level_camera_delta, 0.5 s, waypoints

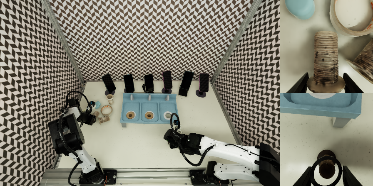R 202 807 303, -2 85 53, 100 -2 7, 47. L -347 856 459, 15 93 34, 93 -2 -37, 56. Camera 892, -1 78 63, 100 1 0

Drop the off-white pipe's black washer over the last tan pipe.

R503515499495500493486 L500484498500501499518
